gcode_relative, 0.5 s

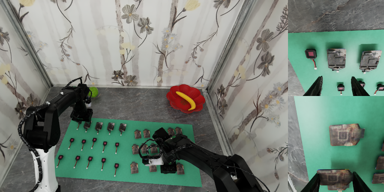R 187 -167 52, -1 2 -100, 100 4 -1, 51. L 412 281 61, -2 0 -100, -6 -100 0, 49. Camera -99 -41 874, 67 -1 -74, 3 -100 4

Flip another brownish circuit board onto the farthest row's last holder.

T1 G91 G1 X4.1 Y24.4 Z41.7 A12.6 B4.9 C-15.3 S40.2
T2 G91 G1 X-35.5 Y-28.4 Z40.9 A-10.2 B-14.4 C-4.0 S83.3
